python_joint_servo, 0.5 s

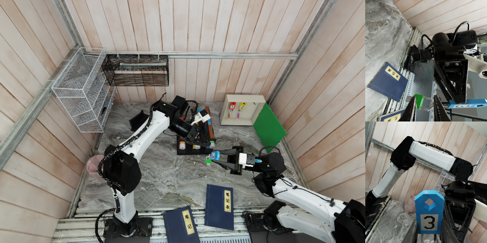R joints 32 59 21 60 -51 -7, 173 -48 319, 10 97 24, 90 -19 39, 30. L joints -31 108 105 -74 68 6, 243 -25 295, -42 -83 -36, -45 -15 88, 22. Camera -106 90 878, 62 -3 -78, -4 -100 1
right.servo_j([0.552, 1.038, 0.368, 1.052, -0.890, -0.118])
right.gripper.move(0.030)
left.servo_j([-0.538, 1.884, 1.827, -1.291, 1.192, 0.105])
left.gripper.move(0.022)

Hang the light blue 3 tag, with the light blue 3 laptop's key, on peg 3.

right.servo_j([0.542, 1.031, 0.361, 1.062, -0.882, -0.120])
right.gripper.move(0.000)
left.servo_j([-0.472, 1.824, 1.792, -1.406, 1.156, 0.194])
left.gripper.move(0.060)
